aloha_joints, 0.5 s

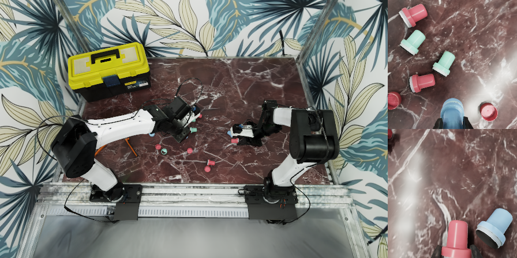R joints -1 94 41 -39 -40 -96, 229 -202 20, -3 63 -77, 100 6 1, 24. L joints -49 89 58 -34 -2 0, 238 38 83, 26 -29 -92, -75 -66 -1, 17. Camera -159 -24 879, 46 2 -89, 1 -100 -2
[-0.847, 1.560, 1.004, -0.590, -0.027, 0.001, 0.18, -0.025, 1.635, 0.710, -0.687, -0.694, -1.676, 0.27]

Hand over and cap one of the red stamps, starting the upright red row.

[-0.846, 1.681, 0.987, -0.550, -0.026, 0.000, 0.00, 0.000, 1.438, 0.770, -0.800, -0.764, -1.615, 0.00]
